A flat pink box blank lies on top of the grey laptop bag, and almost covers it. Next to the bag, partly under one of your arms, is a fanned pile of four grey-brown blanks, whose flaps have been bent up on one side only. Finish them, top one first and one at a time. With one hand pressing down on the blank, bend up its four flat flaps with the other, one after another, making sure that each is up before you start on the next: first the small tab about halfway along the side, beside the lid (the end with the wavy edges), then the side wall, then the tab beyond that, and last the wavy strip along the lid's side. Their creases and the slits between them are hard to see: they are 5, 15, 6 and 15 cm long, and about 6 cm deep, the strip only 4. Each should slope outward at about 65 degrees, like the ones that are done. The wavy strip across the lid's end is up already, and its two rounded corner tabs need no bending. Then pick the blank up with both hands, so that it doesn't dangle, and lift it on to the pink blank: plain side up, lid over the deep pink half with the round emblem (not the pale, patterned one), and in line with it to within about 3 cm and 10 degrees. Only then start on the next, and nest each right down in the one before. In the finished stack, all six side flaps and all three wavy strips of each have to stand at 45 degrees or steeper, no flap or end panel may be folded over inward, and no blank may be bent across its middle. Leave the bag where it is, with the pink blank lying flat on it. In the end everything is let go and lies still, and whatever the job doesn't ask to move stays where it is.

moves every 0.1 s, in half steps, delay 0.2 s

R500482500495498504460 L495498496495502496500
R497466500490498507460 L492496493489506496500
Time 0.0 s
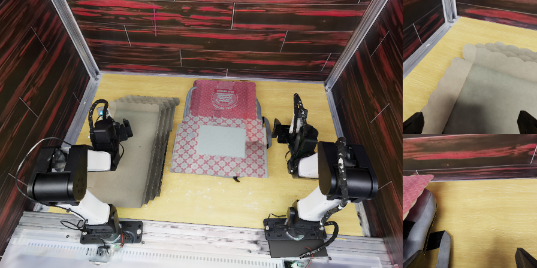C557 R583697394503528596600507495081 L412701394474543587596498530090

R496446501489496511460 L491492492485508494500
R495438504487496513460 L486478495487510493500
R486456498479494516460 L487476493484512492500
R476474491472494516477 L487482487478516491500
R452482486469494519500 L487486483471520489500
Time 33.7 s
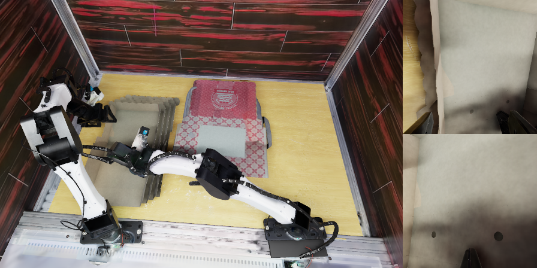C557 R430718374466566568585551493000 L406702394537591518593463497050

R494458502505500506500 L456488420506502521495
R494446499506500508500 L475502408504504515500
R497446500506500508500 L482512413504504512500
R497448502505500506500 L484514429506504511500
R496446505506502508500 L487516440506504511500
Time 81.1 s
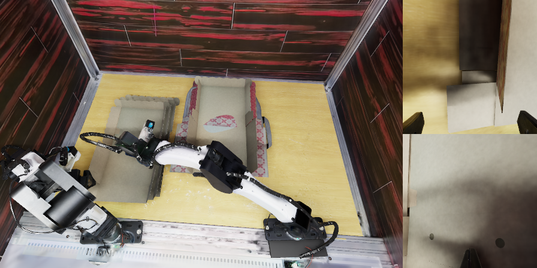C557 R435719379465572560587549492000 L393711331519596522598481500089

R505512496 L526556488495508496500
R505512496 L518550494496504498500
R505510496 L525536496
R505512496 L541528494
R505512496 L544516492
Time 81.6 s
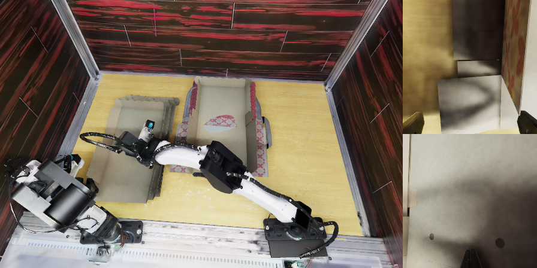C557 R435719379465572560587549492000 L397718330520596521598480496089

R505510496 L534504492
R505510496 L524476492
R505510496 L527454489494496495500
R505510496 L537442486492498493500
R505512496 L545440486492498493500
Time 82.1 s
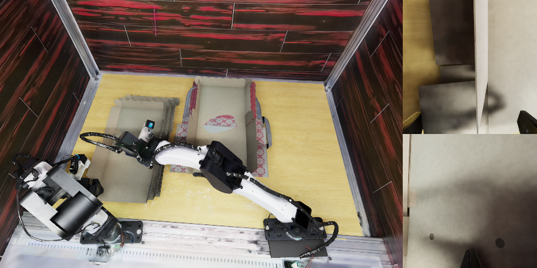C557 R435719379465572560587549492000 L400715330518596522598483494089

R505512496 L557454482490498490500
R505510496 L561462478489496489500
R505510496 L555474480489494489500
R505512496 L548482484490494490500
R505512496 L527486487491494492500
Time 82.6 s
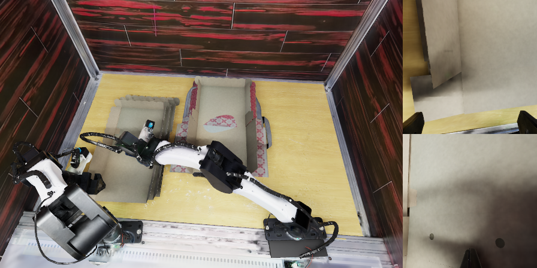C557 R435719379465572560587549492000 L408703330518596522598483492089

R505512496 L510484490492494493500
R505510496 L492466493494494495500
R505510496 L484452495494496495500
R505510496 L490466493494496495500
R505512496 L500486490492500493500
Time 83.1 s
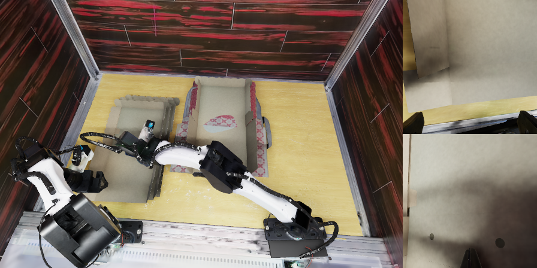C557 R435719379465572560587549492000 L407696330518596522598483495089

R505510496 L512506486491502492500
R505512496 L510508487492500493500
R505510496 L507508492495500494500
R505510496 L505508494495500494500
R505510496 L504508495496500495500
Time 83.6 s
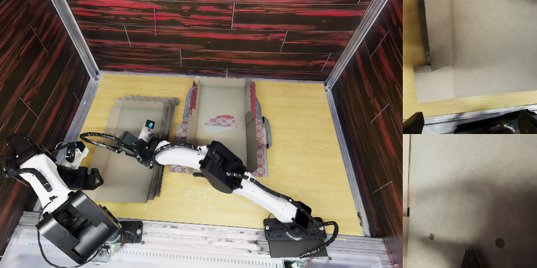C557 R435719379465572560587549492000 L408695329519596521598481495089

R505510496 L505506496
R505512496 L503504498
R505510496 L503502498
R505512496 L503502498
R505512496 L503502498
R505512496 L503502498
R505510496
R505510496
